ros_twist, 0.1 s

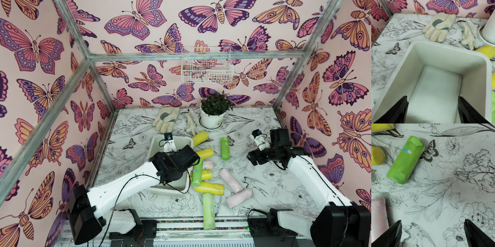R 295 -276 134, 49 17 -86, 39 -92 4, 79. L 261 145 205, 73 19 -65, 20 -98 -6, 66. Camera -118 72 883, 63 0 -77, -1 -100 -1

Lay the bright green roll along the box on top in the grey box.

right_twist: {linear: {x: -0.068, y: 0.045, z: 0.030}, angular: {x: -0.20, y: 0.37, z: 0.40}}
right_gripper: {position: 0.078}
left_twist: {linear: {x: -0.041, y: -0.255, z: -0.002}, angular: {x: 0.34, y: 0.42, z: -0.35}}
left_gripper: {position: 0.066}
